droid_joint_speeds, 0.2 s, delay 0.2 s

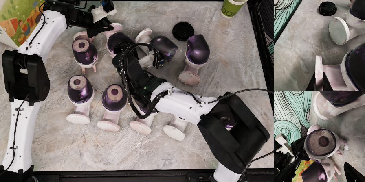R joints 44 108 63 11 25 103, 410 -1 115, 84 22 -50, -47 -18 -86, 90. L joints -13 153 138 -45 45 54, 561 53 66, 19 -77 -61, -98 -20 -5, 12. Camera -1 -21 828, 37 -3 -93, -1 -100 2

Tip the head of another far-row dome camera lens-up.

[0.00, 0.00, 0.00, 0.00, 0.00, 0.00, 0.05, 0.00, 0.02, 0.03, -0.01, 0.00, 0.00, 1.00]
